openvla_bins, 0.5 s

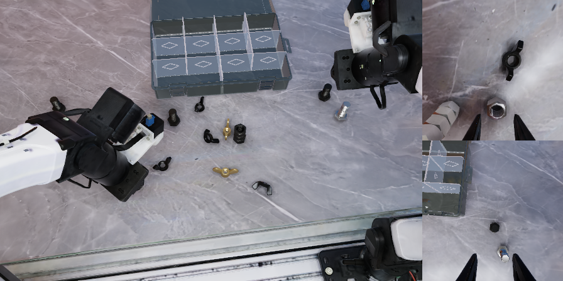R 251 -129 727, -8 -10 99, 99 -12 6, 40. L -150 72 731, 15 29 94, 78 56 -30, 39. Camera 706, 0 -49 -87

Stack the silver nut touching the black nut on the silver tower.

128 128 128 128 128 128 108 128 132 137 130 129 126 108
